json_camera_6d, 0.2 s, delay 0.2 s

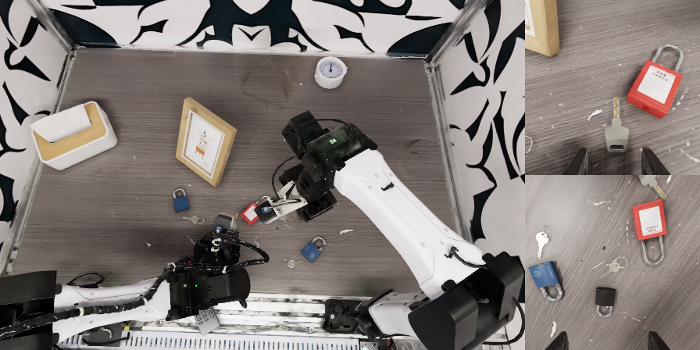R 77 59 659, -17 41 90, -50 -82 28, 59. L -86 146 739, 21 -49 85, 96 27 -8, 42. Camera 777, 1 -34 -94
{"right": {"position": [0.077, 0.059, 0.659], "rotation": [-0.848, 0.404, -0.343, -0.503, -0.818, 0.280], "gripper": 0.059}, "left": {"position": [-0.086, 0.146, 0.739], "rotation": [0.189, -0.830, -0.526, 0.960, 0.269, -0.081], "gripper": 0.042}}

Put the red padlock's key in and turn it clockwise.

{"right": {"position": [0.077, 0.059, 0.659], "rotation": [-0.848, 0.404, -0.343, -0.503, -0.817, 0.281], "gripper": 0.060}, "left": {"position": [-0.080, 0.140, 0.758], "rotation": [0.194, -0.837, -0.512, 0.956, 0.278, -0.092], "gripper": 0.041}}
